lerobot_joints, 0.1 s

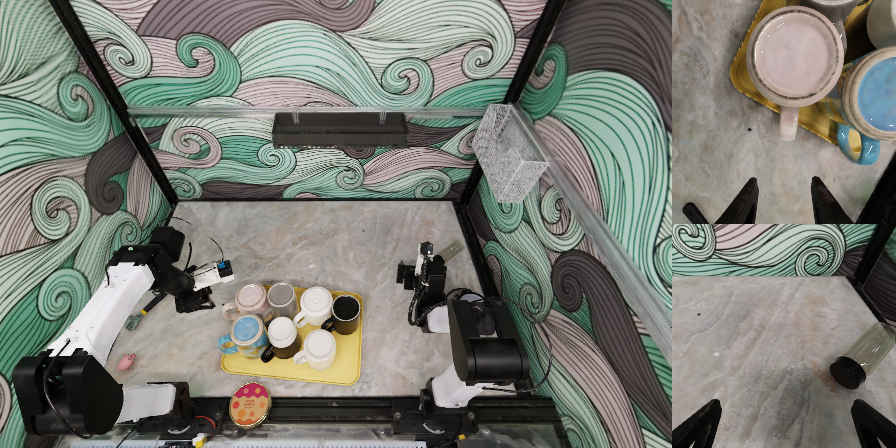R joints 0 91 23 42 5 0, 390 -319 89, 90 -9 -42, -8 -100 4, 94. L joints 2 76 64 -70 17 66, 241 260 161, 14 -29 -95, -91 -41 -1, 40. Camera -133 -67 898, 65 0 -76, 0 -100 0
{"right_j1.pos": 0.5, "right_j2.pos": 90.9, "right_j3.pos": 23.0, "right_j4.pos": 42.3, "right_j5.pos": 5.3, "right_j6.pos": 0.0, "right_grip.pos": 100, "left_j1.pos": 1.8, "left_j2.pos": 75.7, "left_j3.pos": 63.7, "left_j4.pos": -70.1, "left_j5.pos": 17.3, "left_j6.pos": 65.8, "left_grip.pos": 43}

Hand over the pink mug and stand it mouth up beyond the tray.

{"right_j1.pos": 0.5, "right_j2.pos": 90.9, "right_j3.pos": 23.0, "right_j4.pos": 42.3, "right_j5.pos": 5.3, "right_j6.pos": 0.0, "right_grip.pos": 100, "left_j1.pos": 1.5, "left_j2.pos": 75.7, "left_j3.pos": 63.5, "left_j4.pos": -71.0, "left_j5.pos": 17.9, "left_j6.pos": 65.7, "left_grip.pos": 43}
